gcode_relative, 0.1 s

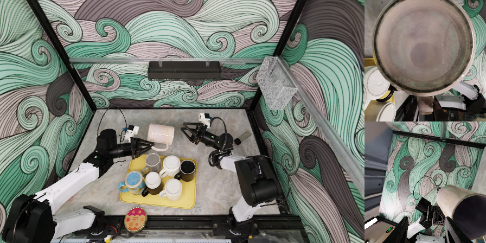R 338 -77 303, 34 90 27, 24 19 -95, 49. L 278 73 246, 32 -92 -21, -9 -26 96, 18. Camera -133 -67 898, 65 0 -76, 0 -100 0

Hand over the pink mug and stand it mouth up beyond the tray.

T1 G91 G1 X0.0 Y0.0 Z0.0 A0.0 B0.0 C0.0 S47.9
T2 G91 G1 X0.5 Y-0.2 Z-0.8 A0.0 B0.0 C0.0 S0.0
